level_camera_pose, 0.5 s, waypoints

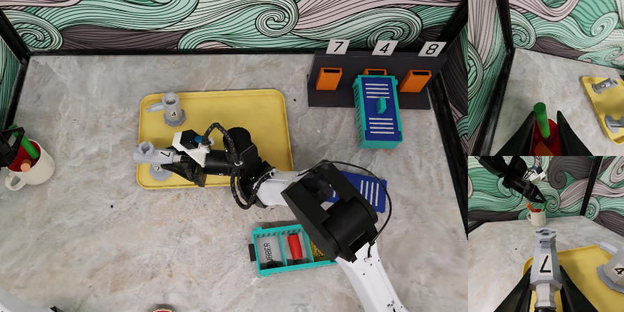R -146 823 384, -98 14 14, 15 1 99, 36. L -482 774 423, 25 49 84, 94 -32 -9, 35. Camera 901, 0 90 43, 100 0 0
R464706346402514514515501599036 L379693356525549584594468491035

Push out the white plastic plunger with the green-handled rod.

R464707346402515515516501599000 L377685348525549584594468491036
